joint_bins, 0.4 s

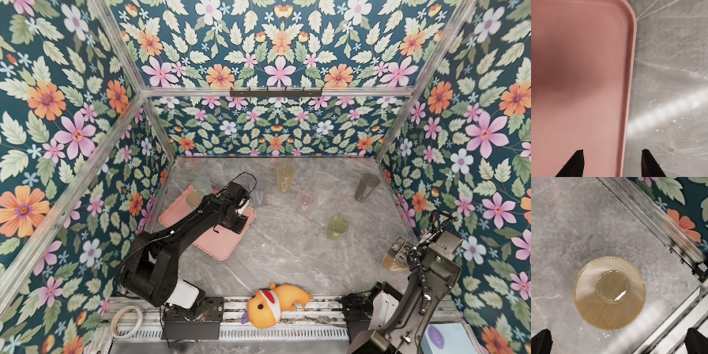R joints -44 35 40 -64 -3 -1, 122 -418 159, 37 -34 -87, -68 -73 0, 93. L joints -25 85 57 -47 1 0, 275 174 102, 22 -11 -97, -44 -90 0, 41. Camera -119 63 888, 63 0 -78, -1 -100 0

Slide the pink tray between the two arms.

128 128 128 128 128 128 255 123 134 131 127 129 129 110
